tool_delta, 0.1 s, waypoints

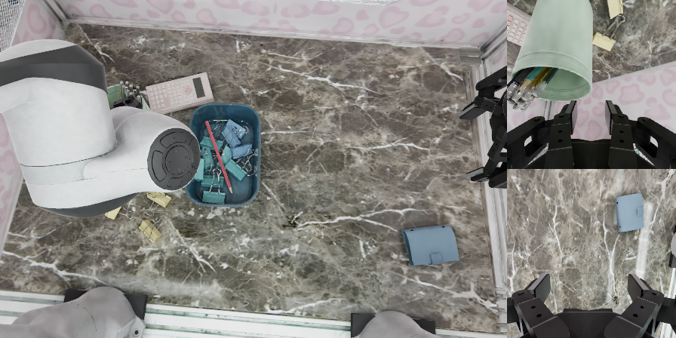R 316 442 163, -1 100 1, -6 1 -100, 85. L -285 555 247, -61 66 43, -57 0 -82, 32. Camera 754, 0 96 28, 100 0 0

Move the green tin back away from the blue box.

L506498512500500500499
